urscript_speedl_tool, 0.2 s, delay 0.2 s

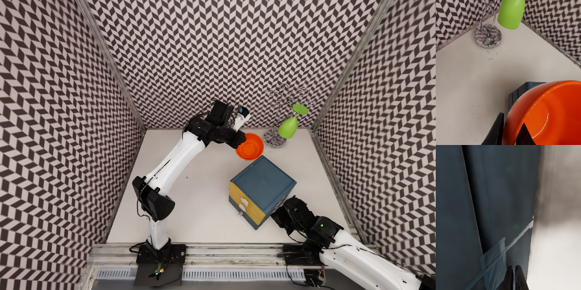R 235 824 256, -40 80 44, 52 59 -62, 0. L 92 553 476, 66 66 36, 62 -20 -76, 11. Camera 889, -1 78 63, 100 2 0

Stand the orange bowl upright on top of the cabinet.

speedl(in_tool([0.000, -0.019, 0.014, 0.03, 0.00, 0.01]), a=5) # right
rq_move(255) # right
speedl(in_tool([0.000, 0.000, 0.000, 0.00, 0.00, 0.00]), a=5) # left
rq_move(243) # left
